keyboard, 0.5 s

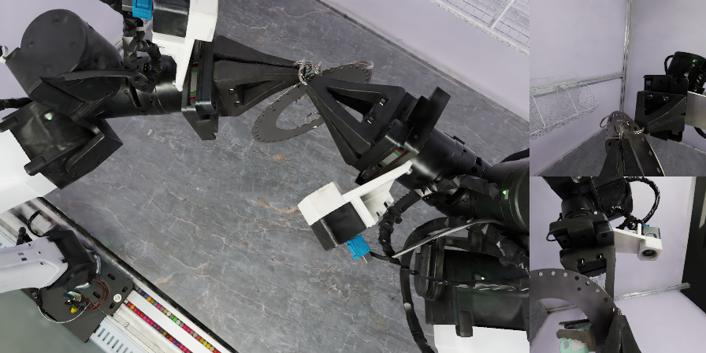R 52 319 169, -82 -12 56, 17 -98 4, 2. L 19 332 196, 99 -16 1, 0 -6 -100, 2. Camera 769, 0 96 27, 100 0 0

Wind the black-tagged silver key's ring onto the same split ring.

R> x2 L> d2 f2 w1 e1 l11 x2
